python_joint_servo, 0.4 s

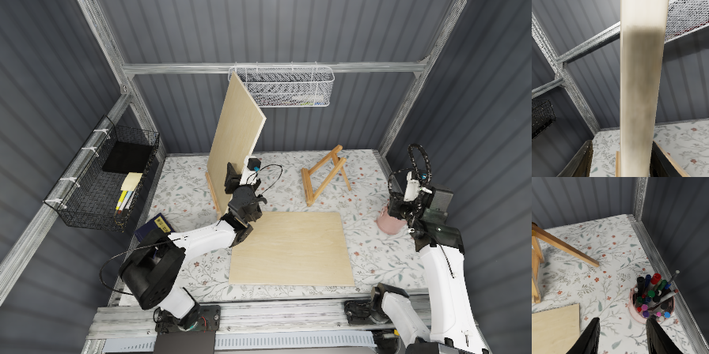R joints -18 48 51 -37 -1 -1, 275 -384 253, 78 -23 -58, -28 -96 0, 41. L joints -43 89 48 54 -59 35, 392 140 303, 95 28 10, 30 -86 -40, 45. Camera -130 55 876, 64 -1 -77, -3 -100 -1
right.servo_j([-0.322, 0.844, 0.889, -0.637, -0.017, -0.014])
right.gripper.move(0.041)
left.servo_j([-0.750, 1.547, 0.842, 0.936, -1.032, 0.611])
left.gripper.move(0.045)

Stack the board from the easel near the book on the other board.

right.gripper.move(0.040)
left.servo_j([-0.741, 1.581, 0.846, 0.951, -1.038, 0.602])
left.gripper.move(0.000)
